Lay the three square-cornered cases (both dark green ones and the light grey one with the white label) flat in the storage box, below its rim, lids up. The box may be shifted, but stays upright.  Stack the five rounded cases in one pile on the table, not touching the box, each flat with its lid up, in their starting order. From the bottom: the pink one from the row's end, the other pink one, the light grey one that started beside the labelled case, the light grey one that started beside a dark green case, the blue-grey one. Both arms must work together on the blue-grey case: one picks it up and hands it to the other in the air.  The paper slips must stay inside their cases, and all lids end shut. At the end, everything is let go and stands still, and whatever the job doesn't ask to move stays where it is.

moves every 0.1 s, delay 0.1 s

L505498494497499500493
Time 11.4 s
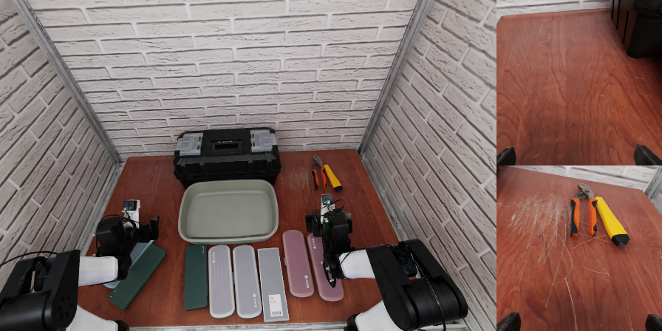C547 R566687365515542589598483491088 L404688365499544590600507498088

L510497489494499500493
L524491474487497499500
L535488462480495499500
L542489450473493498500
L539494444468490498500
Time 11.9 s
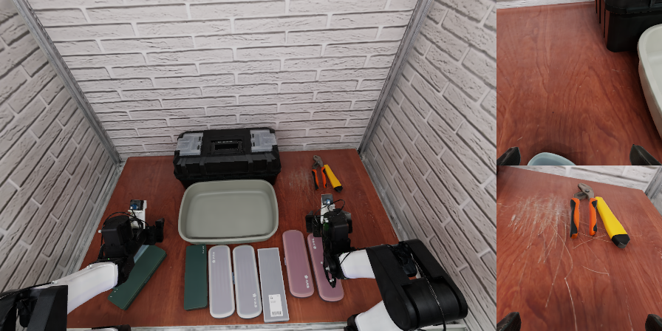C547 R566687365515542589598483491088 L415682358501552585600506495082

L536501437465488499500
L535507430464486500500
L535509425466485501500
L534506424470484501500
L530504428476483501500
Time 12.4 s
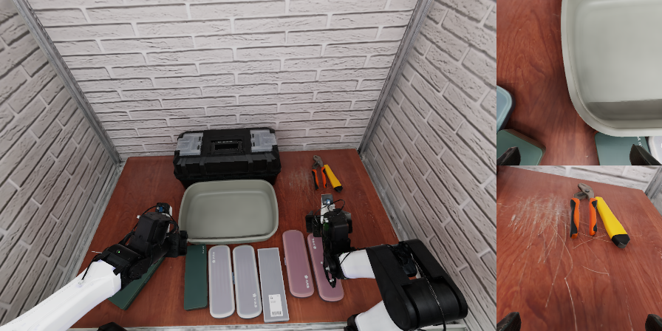C547 R566687365515542589598483491088 L439678337503578562600500495082

L528503433480483502500
L519508446484483502500
L513511458489484502500
L501515476494486502500
L495517489498489502500
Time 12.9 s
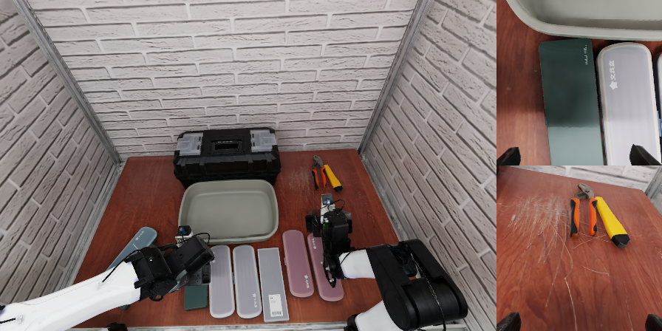C547 R566687365515542589598483491088 L455682315500591542600499504082

L493511497500492502500
L492508499500495503500
L495502500501497503500
L495500501501498502500
L495500500501499503500
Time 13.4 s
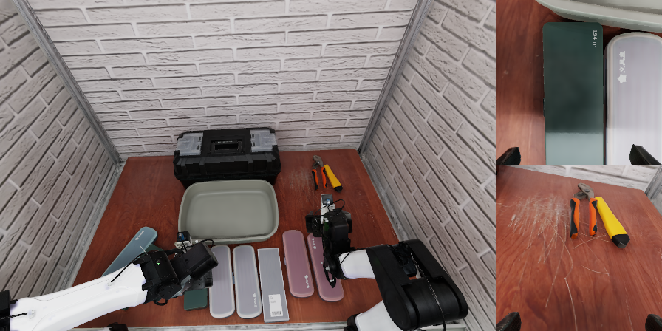C547 R566687365515542589598483491088 L455685313497592540599498511082

L495500500501499503500
L495500500501499503500
L496501500
L496501499
L497501499
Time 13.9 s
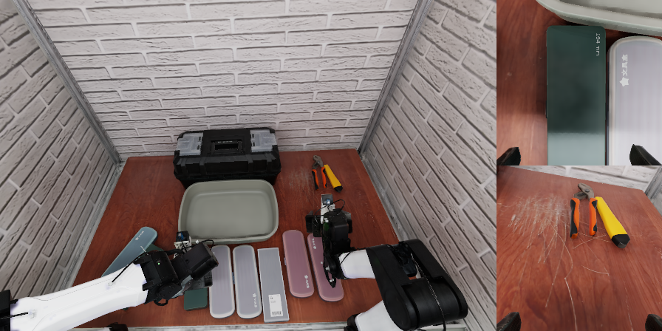C547 R566687365515542589598483491088 L454685314495591541599499513082

L498500499
hold
hold
hold
hold
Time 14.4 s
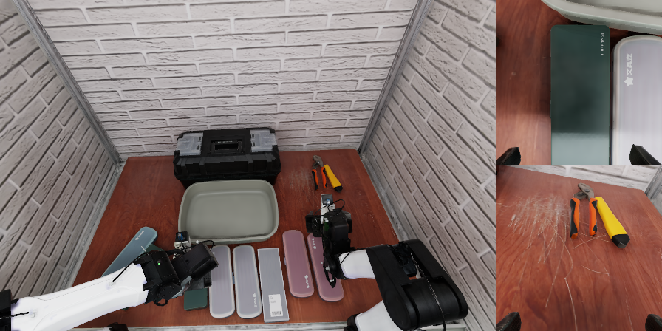C547 R566687365515542589598483491088 L453685313494591541599501513082

L503512497
L504525494
L505534494
L506534498
L509519504502499496500
L510506506503499495500
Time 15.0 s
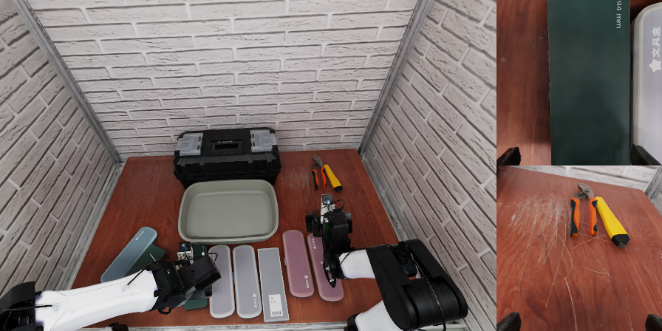C547 R566687365515542589598483491088 L452696310491592538599506511082

L510498507503500495500
L507498505502500496500
L505503503501500497500
L503508503
L502512502
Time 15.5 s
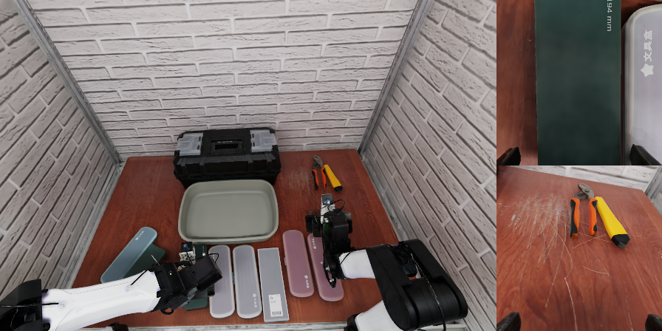C547 R566687365515542589598483491088 L454697311494591540599502512082

L501514501
L502510502500500499466
L503505502501500498466
L503502502501500499480
L502502502501500499480
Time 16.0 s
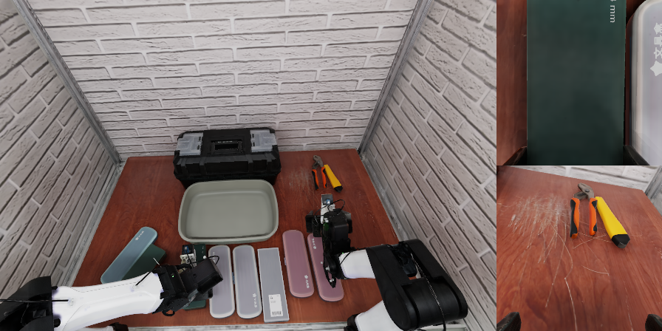C547 R566687365515542589598483491088 L454700311494591540599502512068

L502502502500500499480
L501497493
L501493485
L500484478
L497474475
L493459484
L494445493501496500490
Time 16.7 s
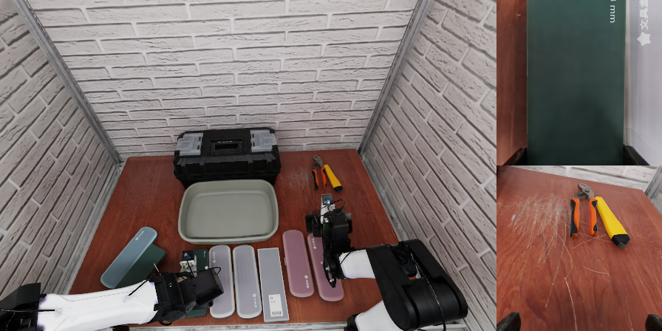C547 R566687365515542589598483491088 L456697304496591540600500509068

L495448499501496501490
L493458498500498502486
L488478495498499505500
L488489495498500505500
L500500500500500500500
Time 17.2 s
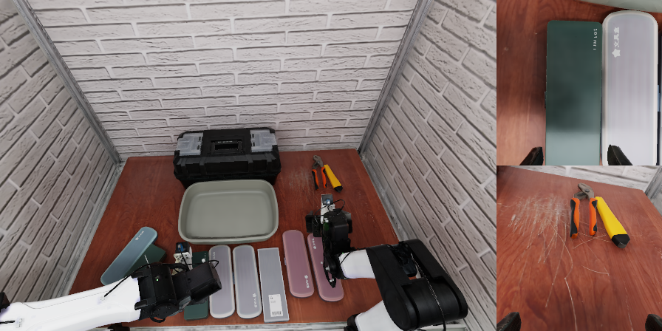C547 R566687365515542589598483491088 L456682304497591541599498511048

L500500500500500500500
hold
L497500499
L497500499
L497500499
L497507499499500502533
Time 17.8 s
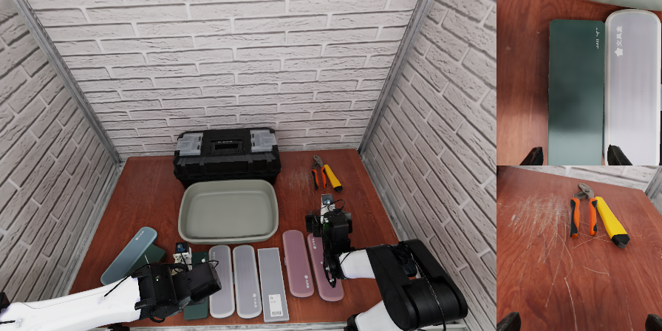C547 R566687365515542589598483491088 L456682304497591541599499511048

L497514500499501502533
L498528501499502503518
L500538502499502502500
L503533502
L505524503
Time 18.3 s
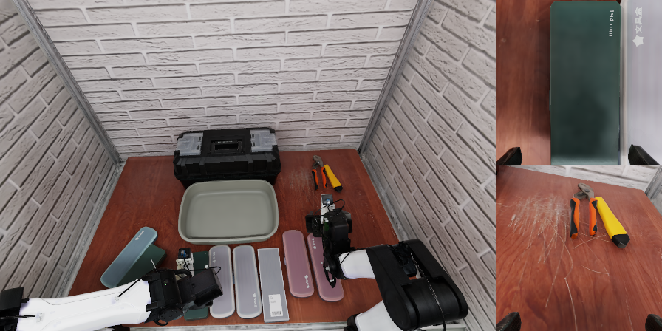C547 R566687365515542589598483491088 L454692303492592539599504510080

L508509505502501497500
L506502504501501497500
L503499503
L501499502
L499504501
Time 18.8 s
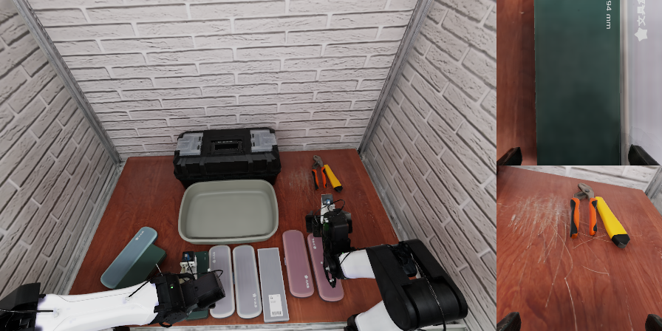C547 R566687365515542589598483491088 L456697304495591541600502509080

L498509501
L498513500
L499514500
L500509501
L501504502
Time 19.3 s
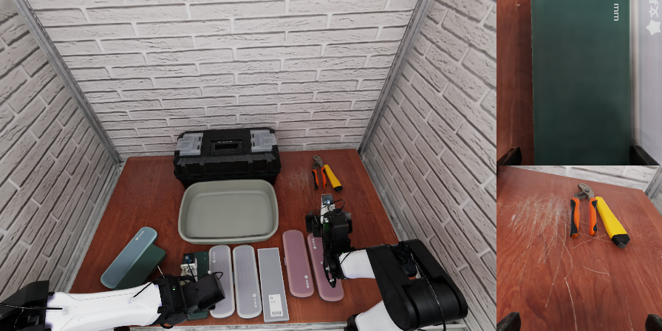C547 R566687365515542589598483491088 L455701304494591540600503509080

L501501502
L501500501
hold
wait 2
L499501500
L500502500
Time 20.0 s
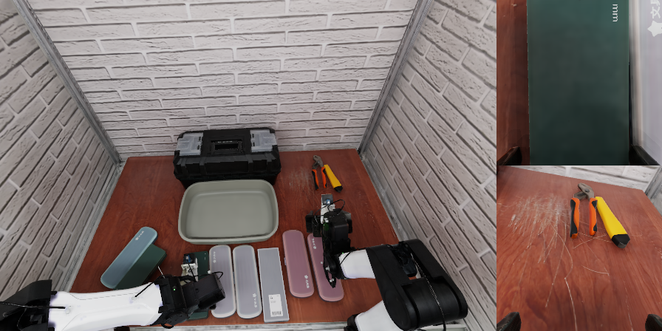C547 R566687365515542589598483491088 L456701304495591541600502509080

L500502499500500500467
L500502499500500500467
L499501499500500500480
L499501499500500500480
L499501499500500500480
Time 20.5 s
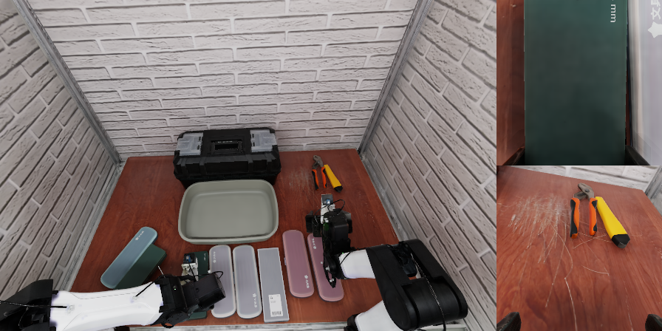C547 R566687365515542589598483491088 L456701305495591541600502509068

L500491496
L500481493
L501459494
L503438497
L504439500
L499453498
L491477494498500504490
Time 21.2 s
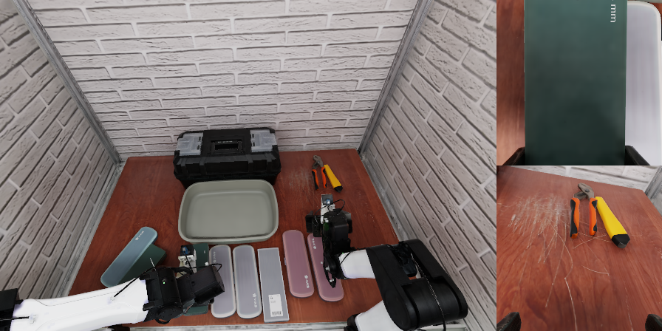C547 R566687365515542589598483491088 L458686305499591542600497509068

L491489494498500505490
L496491496
L501491498
L504490499
L505490500
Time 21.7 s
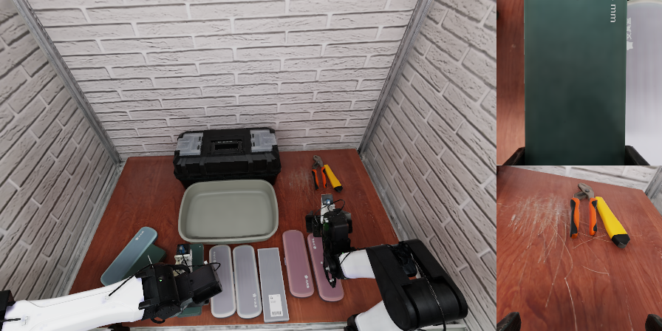C547 R566687365515542589598483491088 L455684303493591540600504509068

L504492500
L502496500
hold
hold
hold
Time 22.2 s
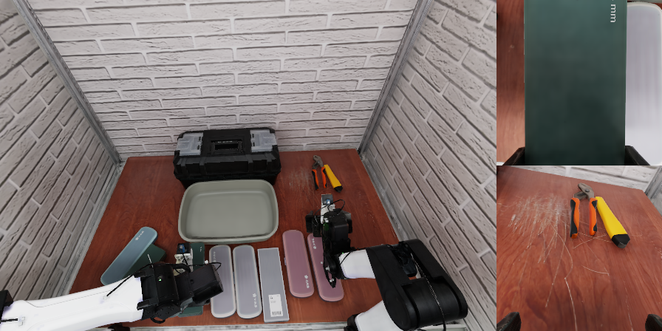C547 R566687365515542589598483491088 L456682303494591540600503509068

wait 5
L507499509
L512499517
L528499537500501499490
L539501554
L551501567500504499490
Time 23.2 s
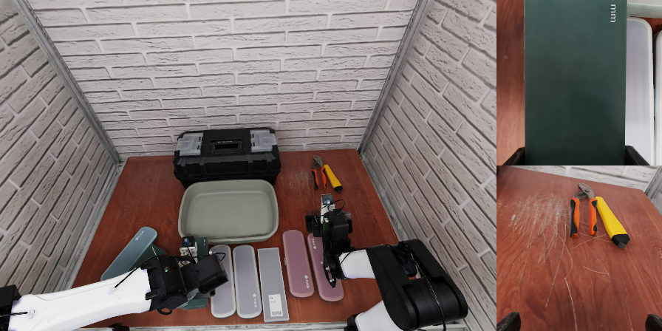C547 R566687365515542589598483491088 L460680310493591541599503510068

L557501571500506498490
L558501572500507498490
L557502572500507498490
L555503571499506498490
L553504571498506499490
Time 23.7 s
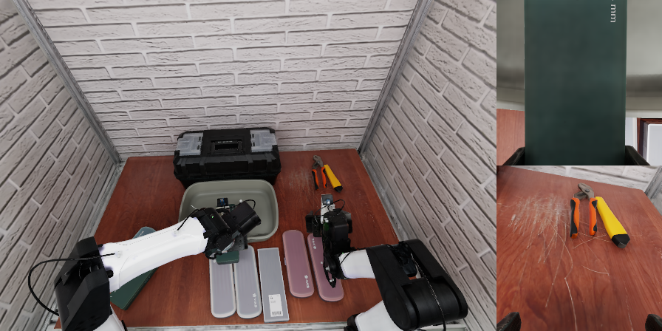C547 R566687365515542589598483491088 L483679339496591542600501508068

L545506563498505500490
L537510554497505502490
L523527536495504503490
L515541525495504504490
L503558511494503504490
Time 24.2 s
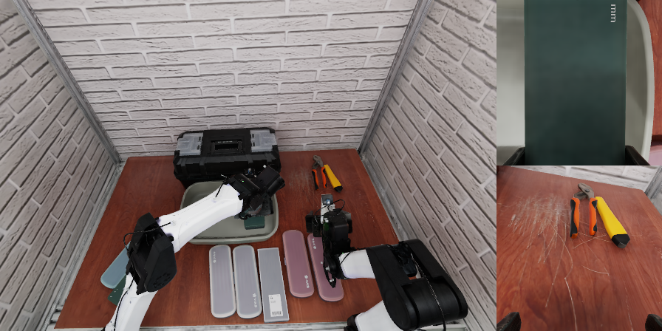C547 R566687365515542589598483491088 L502678364501589545600497505068

L499565505495502503490
L499555504497501501490
L500546506
L502531508
L501522507
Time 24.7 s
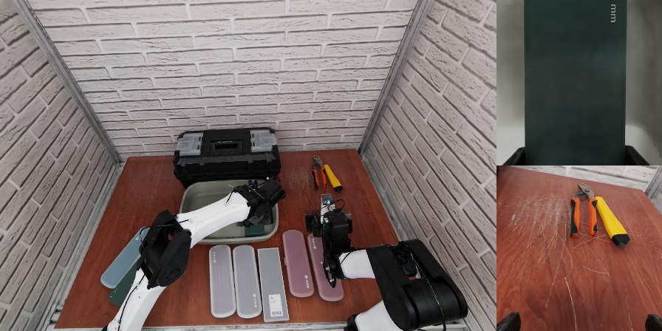C547 R566687365515542589598483491088 L502694364497591542600502503068

L499518506
L498518504
L496519503
L496518502
L497513500
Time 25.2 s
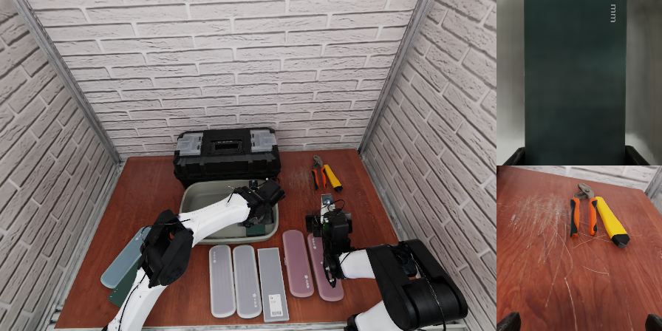C547 R566687365515542589598483491088 L502697366498591542600500503068

L500506500
L502499499
L502497500
L501498499
L501498499
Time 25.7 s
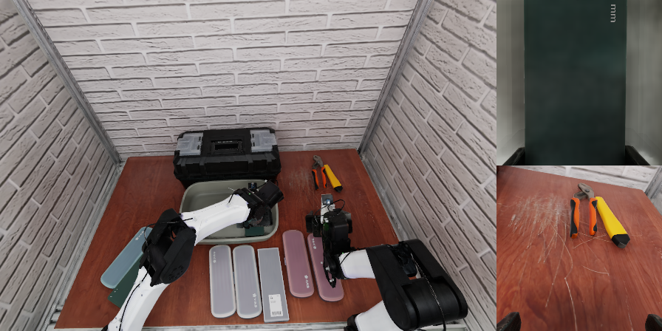C547 R566687365515542589598483491088 L502700366498591541600501503068

L501498499
L500498500
L500498500
L500498500
L500498500
L500498500
L500498500
L500498500
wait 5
L500498500500500499514
L500498500500500499509
L500499500500500500507
hold
hold
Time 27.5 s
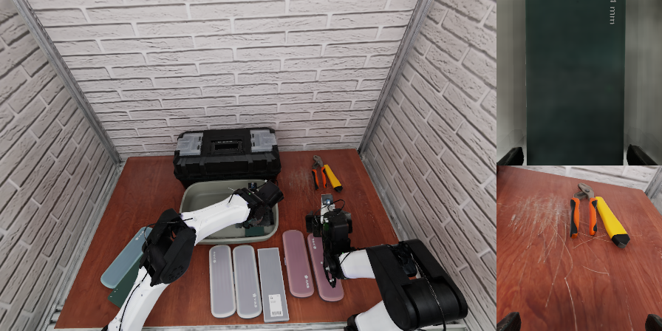C547 R566687365515542589598483491088 L502700366498591541600501503077

hold
L500489500
L500480500
L500461499
L500445500
L487445494500502499500
L474452486499504499500
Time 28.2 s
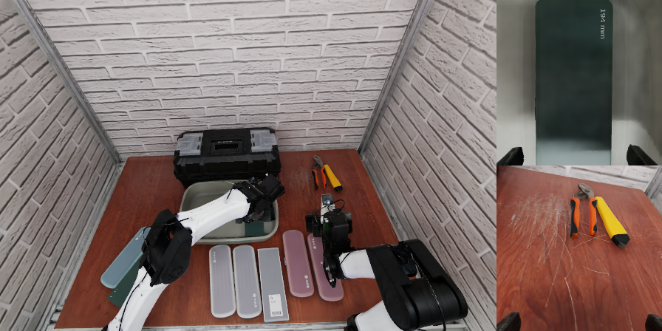C547 R566687365515542589598483491088 L502691367499591541600500503077

L453472474496507501500
L440488471495509502500
L431499469495511502500
L433500470497513499500
L435497470498515498500
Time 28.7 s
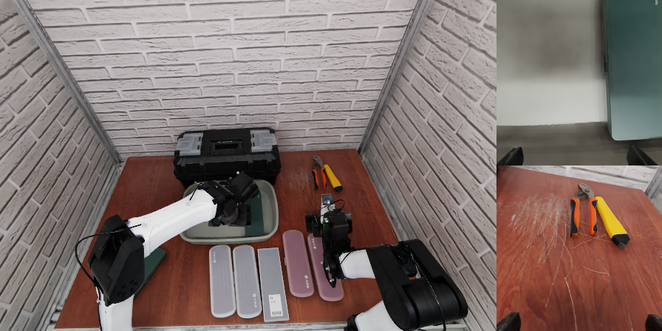C547 R566687365515542589598483491088 L480681354499594535600503495077

L438494471499516497500
L438495472499517497500
L437498470498517498500
L435500467497518499500
L435501466496519500500
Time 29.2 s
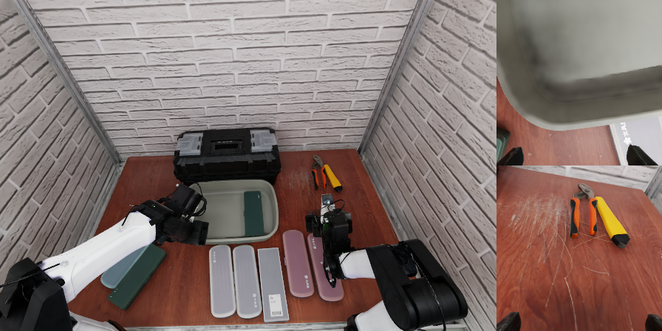C547 R566687365515542589598483491088 L449679340505594533598501482077

L435502462495520501500
L435504459494521501500
L439505458493521501500
L444506459493522501500
L459512465493521500500
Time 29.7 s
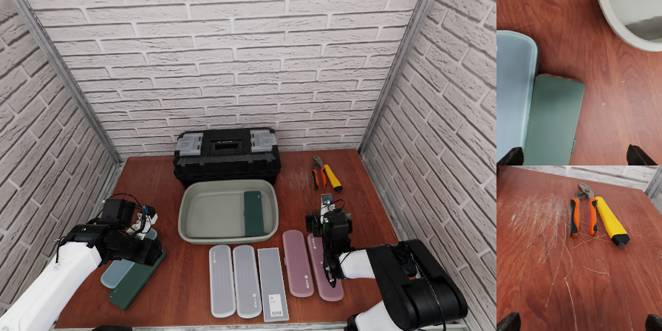C547 R566687365515542589598483491088 L418677326506595530596503471077

L471520470494520499500
L489525480495518497500
L500526489497514497500
L506517497499510497500
L506510502501506497500
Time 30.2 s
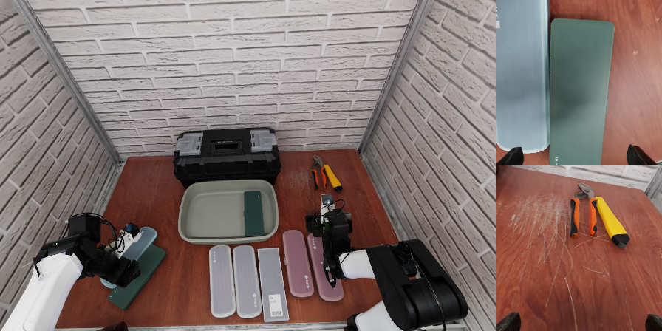C547 R566687365515542589598483491088 L406684316508597522590502457077

L505504504501504497500
L505504503501502496500
L506504501500502496500
L506504501500501496500
L504504501499501497500
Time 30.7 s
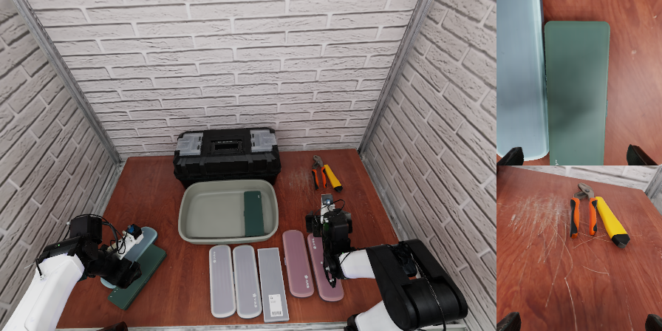C547 R566687365515542589598483491088 L407685317510597523589502454077

L503503500
L502501500
hold
hold
hold
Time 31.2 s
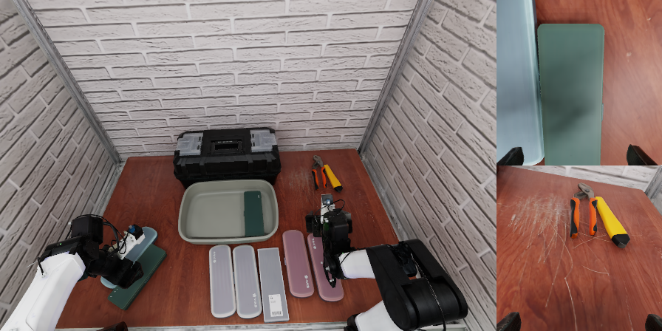C547 R566687365515542589598483491088 L408685317512597523589500453077

hold
L497505497
L495511494
L490522489
L487528487
L490525493
L494518500503502501500
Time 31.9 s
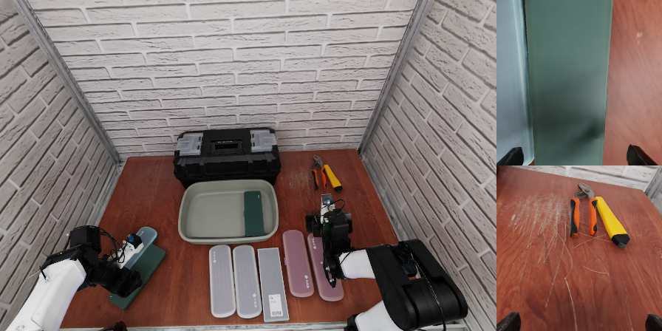C547 R566687365515542589598483491088 L406693312513597520589497455077

L497508507504502501500
L497503507504501501500
L497501504
L498500502
L498504501
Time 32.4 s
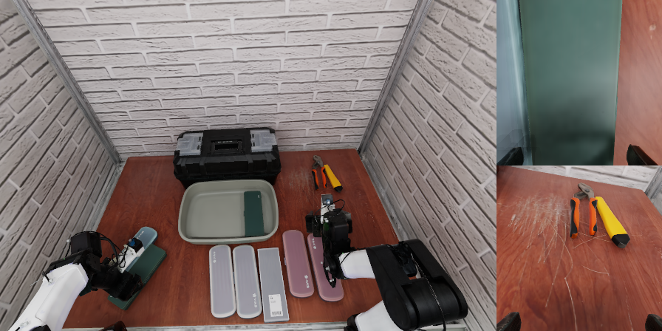C547 R566687365515542589598483491088 L405697313512597522589499453077

L499509501
L499512500
L499513501
L499508502500500500470
L498504503501500500470
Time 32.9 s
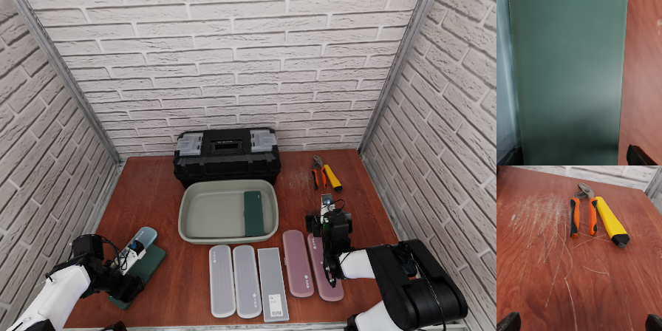C547 R566687365515542589598483491088 L405700312512597523588499453072

L500503500500500500480
L500503500500500500480
L500503500500500500480
L500493500
L499482500
L499460500
L499440502
L499442502
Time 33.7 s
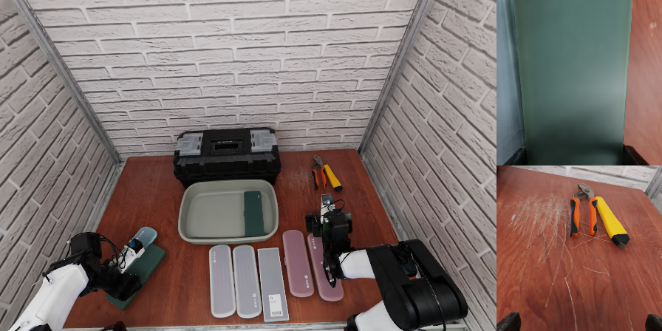C547 R566687365515542589598483491088 L405695313512597523588500453068

L501456495
L504480488495500497490
L504491489494500497490
L502494494497500499490
L501493499
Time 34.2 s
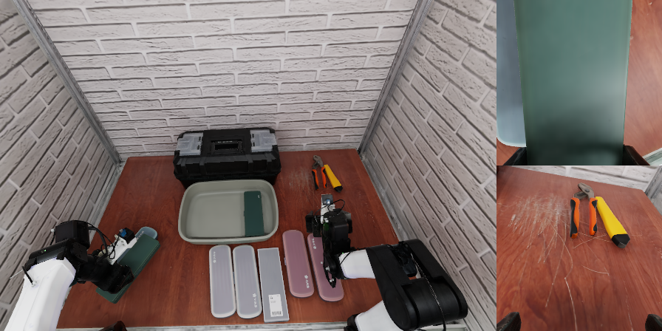C547 R566687365515542589598483491088 L404683313512597523588500453068

L500493501
L499493502
L499494502
L499496502
L500498501
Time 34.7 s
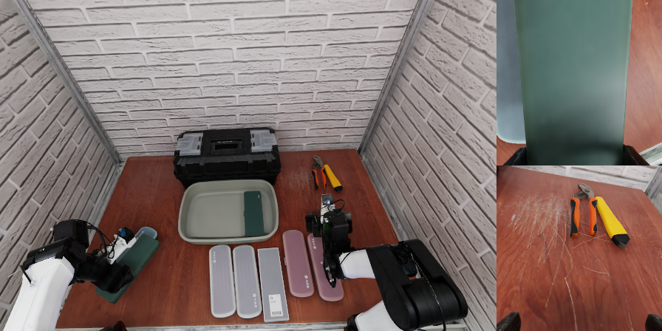C547 R566687365515542589598483491088 L404681313512597523588499453068

hold
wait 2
R494498494497500501500 L506499507500498500490
R488497487494500502500 L513499513500496500490
R474491472486500504500 L530499530500491500490
R464487459480502506500 L542499545500485500490
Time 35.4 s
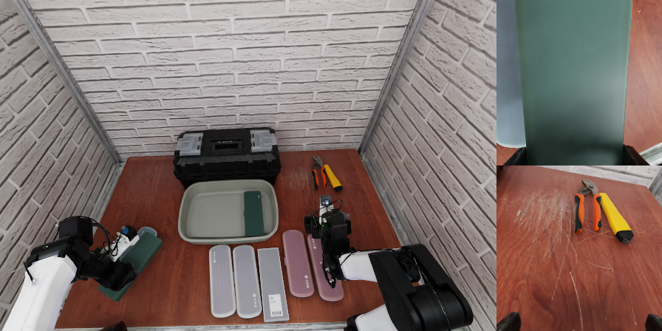C547 R563687362513545588598484493088 L408680315513597522588498453068

R457488448473503507500 L550499558501479501490
R459495439467504506500 L551498565503474501490
R463507429463505503500 L550497568504470502490
R466512422462506501500 L551497569505470502490
R466510418466505500500 L552497569505470502490
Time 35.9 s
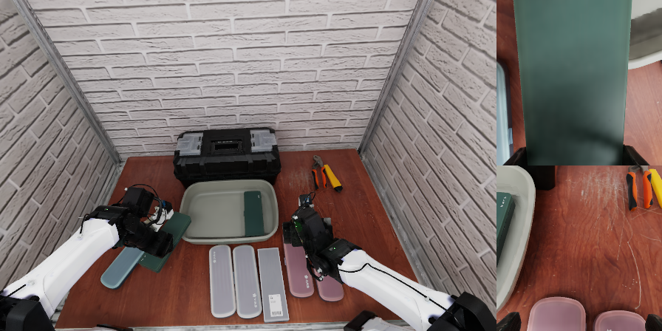C547 R539677346501567574600495504088 L431680335510597520594497465068

R466506419470506500500 L553498567504471502490
R467506423474506500500 L547500560504473502490
R468505428478506499500 L541502552503476502490
R475509440483506500500 L527517535501480503490
R480512452486506500500 L517531525500484504490
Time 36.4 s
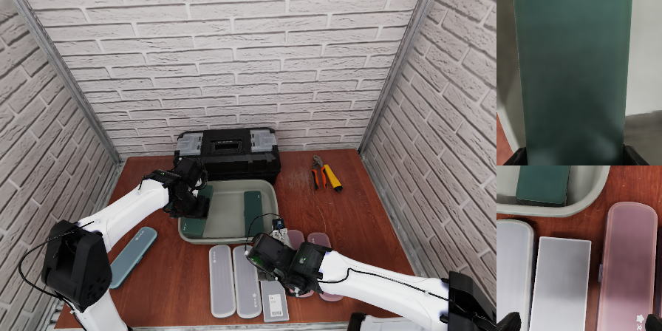C547 R518678317495587549599500510088 L455679361506596526599496490068

R493518470490507499500 L505548512499489504490
R499521484494506499500 L500556508501493504490
R502514493497504499500 L497548506503496503490
R504510495498503499500 L497540505503497503490
R503505496 L499524508504498503490
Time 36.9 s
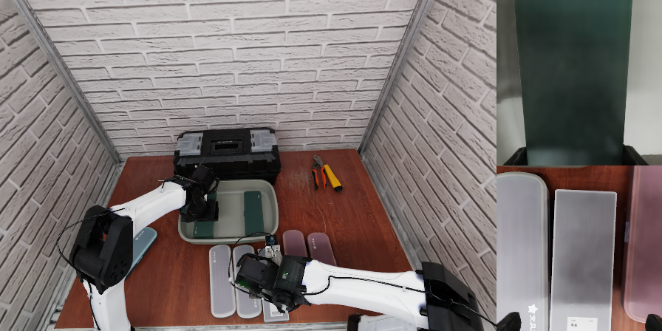C547 R514683308497591541600501505088 L458694364502597522600497500068

R503503496 L499515508504498503490
R504503496 L497511505503499503490
R505503496499500497500 L496511502501499504490
R505504496499499497500 L495512500501499504490
R505503497499500497500 L495512499500499504490
